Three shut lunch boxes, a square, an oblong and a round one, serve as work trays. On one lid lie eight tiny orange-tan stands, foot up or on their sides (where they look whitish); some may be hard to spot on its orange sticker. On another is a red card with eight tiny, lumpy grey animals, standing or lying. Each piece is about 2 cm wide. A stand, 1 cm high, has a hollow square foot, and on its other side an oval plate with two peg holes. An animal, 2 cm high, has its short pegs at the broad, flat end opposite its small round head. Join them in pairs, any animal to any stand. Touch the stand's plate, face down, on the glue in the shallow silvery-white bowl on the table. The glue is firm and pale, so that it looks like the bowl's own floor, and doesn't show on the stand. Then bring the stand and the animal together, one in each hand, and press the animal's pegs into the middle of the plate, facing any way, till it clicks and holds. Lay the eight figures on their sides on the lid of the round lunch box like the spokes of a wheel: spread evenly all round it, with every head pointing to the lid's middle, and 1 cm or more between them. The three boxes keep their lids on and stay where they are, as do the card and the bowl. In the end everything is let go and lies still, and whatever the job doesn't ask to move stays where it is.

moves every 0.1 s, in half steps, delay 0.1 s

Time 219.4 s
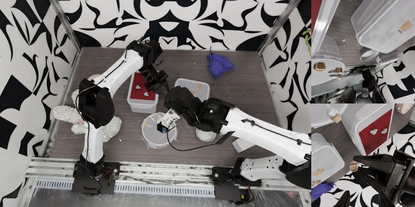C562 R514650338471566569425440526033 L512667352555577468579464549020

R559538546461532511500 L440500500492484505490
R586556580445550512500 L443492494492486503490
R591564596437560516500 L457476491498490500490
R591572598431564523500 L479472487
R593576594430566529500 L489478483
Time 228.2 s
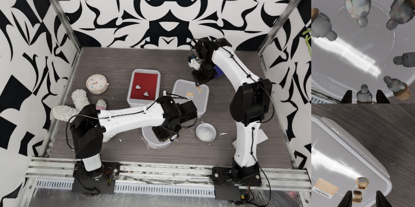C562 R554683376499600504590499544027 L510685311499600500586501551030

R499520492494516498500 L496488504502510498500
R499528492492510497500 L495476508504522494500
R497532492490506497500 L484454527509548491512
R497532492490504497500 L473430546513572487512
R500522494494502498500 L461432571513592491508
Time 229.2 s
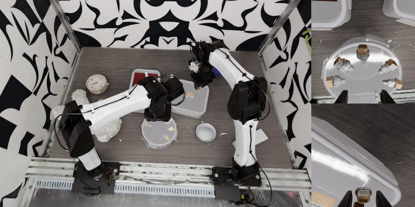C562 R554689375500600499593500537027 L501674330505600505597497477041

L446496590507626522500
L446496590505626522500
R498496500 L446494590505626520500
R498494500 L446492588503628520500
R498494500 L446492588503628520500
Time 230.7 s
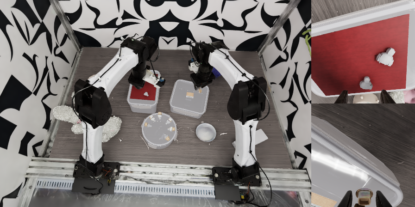C562 R554689375500600498593500537027 L480674371493599509464506407041

R500496500 L488500505
R500496500 L488500505
L488500505
L490500505
L494500502
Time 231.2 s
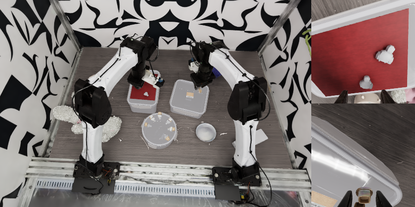C562 R554689375500600499593500537027 L479674372493599509463505407041

hold
hold
hold
R500500500498500500473 L500502500
R500500500498500500473 L500504500
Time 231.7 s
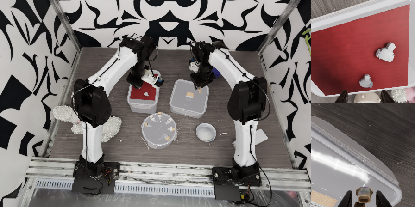C562 R554689375500600499593500537020 L479674372493599509462505408041

R500500500498500500488 L498512500498500502500
R500500500498500500488 L498518498496500502500
R500486502504500500488 L496526498492500505500
R498474504508500501490 L496534498490500505500
R500442494518490505490 L496536498490498505500
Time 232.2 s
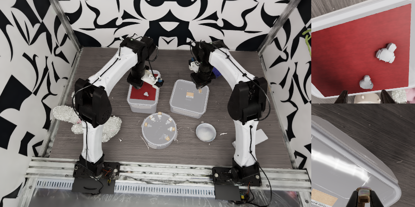C562 R554688375500600499593500537013 L479676372492599507462504408041

R497408484531482508490 L496530498492498505500
R500412444535464508490 L498520496494500502500
R500432414534450506490 L498516496
R504486381528438500490 L498512496
R504526375526432498490 L498512496
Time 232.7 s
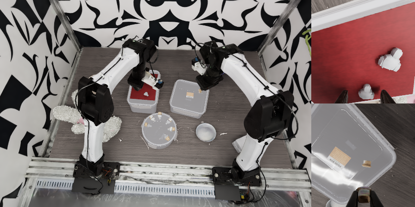C562 R556674361496599513586497550013 L478679372490599504462500407041

R503550373530426496490 L498512496
R500552378536424500490 L498512496
R499570390530428498490 L498512496
R499590400520434497490 L500510496
R498610434493452488490 L502506498
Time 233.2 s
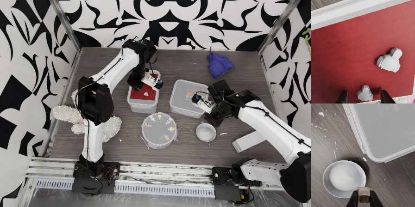C562 R559684328491597522557487581013 L478680372490599503462499407041

R499618460473468482490
R494586494473482486490
R494564502479490489490
R496538504488494495490
R494530504490496495490
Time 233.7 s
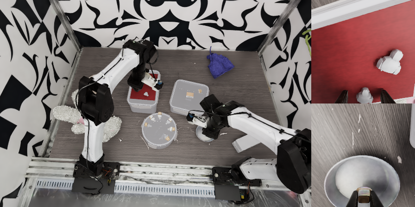C562 R560702320498600506543496590013 L478680372490599503462499407041

R494524504492496497490
R494522506492496497490
R496518504494496498490
R496514504
R496510504
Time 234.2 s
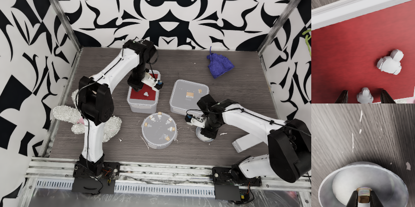C562 R559705320500600501542499591013 L478680372490599503462499407041

R496508504
R496508504
R498508502
R498506502
R498506502
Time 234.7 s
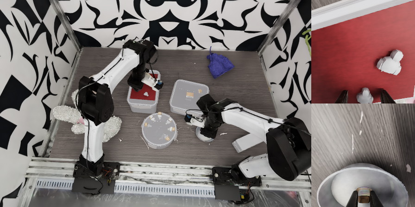C562 R559706321501600500540500591013 L478680372490599503462499407041

R498506500
R498506500
R500506500
R500492502508502501490 L500500500500500500460
R500480506514502505490 L500500500500500500460
R491448517538504505490 L500500500500500500481
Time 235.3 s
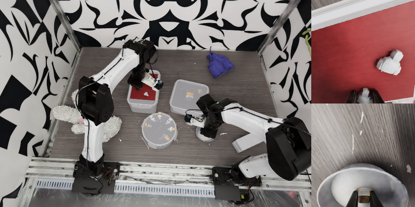C562 R559705322500600502540498592013 L478680372490599503462499407020

R484418525558504504490 L500500500500500500481
R454400533572506501490 L506482498504488494481
R435398544576512497490 L514466495507478485490
R419402550576522499490 L531450486504448470490
R410390560579532507490 L547432481503424456490
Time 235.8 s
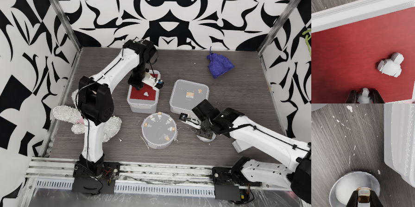C562 R549691324496593536534468588013 L479680371492600502468499405020

R404378569583542518490 L562430472493400448490
R402372569584548528490 L570438469480386445490
R404370567581554537490 L574450465464378446490
R406366562581556543490 L574458465452376449490
R416380556571552543490 L574456465443376454490
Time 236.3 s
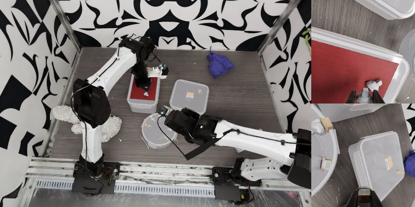C562 R525672333497569573548437561013 L490674365519598494525489404020

R427398547561546542490 L574448467435378456490
R459430543542538531490 L576442469427382461490
R481452539530530522490 L576440467419386465490
R498466528521522515490 L574442467410394472490
R505472518517516511490 L572444467404400476490
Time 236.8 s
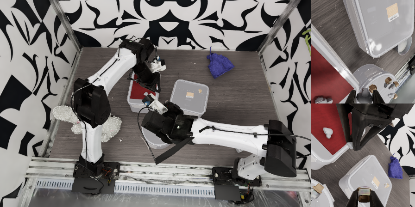C562 R512662340503548588566434534013 L503671359548585478573448456020

R507472512513512511490 L564452470411420482490
R507472512511510511490 L556464472419436487490
R507474510511510509490 L538470471443460492490
R505474510511510509490 L526478468464476494490
R505476508509508509490 L518486475480490495490
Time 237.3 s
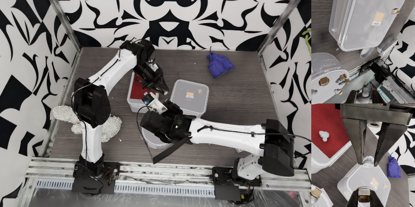C562 R512661341505546589568434531013 L511665354566568467575436518020

R504484506506506506490 L513482485492494495490
R504492504 L512474493500498494490
R504496502 L508474495502498494490
L508476495504500494490
L508476495504500494490
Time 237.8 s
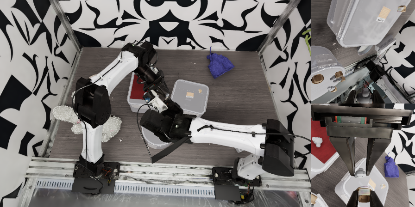C562 R512659342506543590571435526013 L512666352567566464574439526020

L506478496504500496490
L504478496
L502482498
L500490500
L500496502
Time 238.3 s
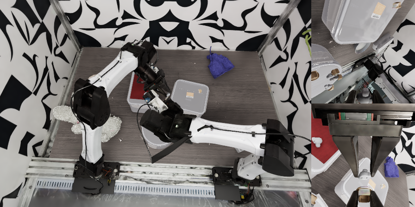C562 R512659342507543590571435526013 L513663351568565465573437526020

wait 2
L500498496500502500490
R502500500 L497496492496502500490
R502502500 L497496486494502500490
L497496482492504501490
R500504500498498500490 L497496482492504501490
R500506498 L495496482492504501490
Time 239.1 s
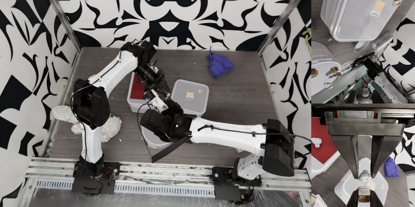C562 R512658342506542590572435525013 L513662350568564463573437527020

R500506498 L497498488494504500490
R500508498 L497500490
R500508498 L498502494
R500508498 L498504494
R500508498 L498504494
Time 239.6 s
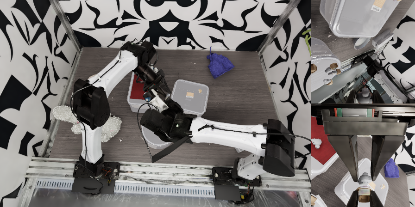C562 R512658342506543590572435526013 L513661349568563462573438527020

R502506498 L500504496
R502504500 L500504498
L500506500
L500506500
L500506500
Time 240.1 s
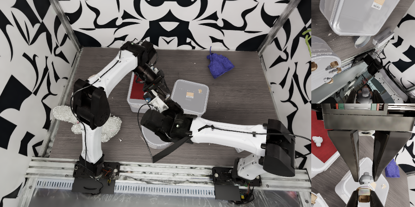C562 R512659342506543590571435527013 L512661348567563461573438527020

L500508502
L500506502
L500506502
L500506502
L500506502
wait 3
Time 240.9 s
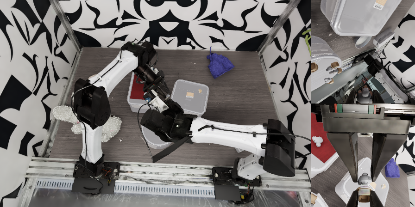C562 R512659342506543590571435527013 L513662348567563461574438527020

hold
L500500498
L500500494
R498500500 L497498490496500500490
R498502500498500502490 L497496484494500500490
L497494480492502501490
R498502500 L494494476490502501490
R496502500 L494494474490502501490
R496502500 L496494476490502501490
R496502500 L497494478492502501490
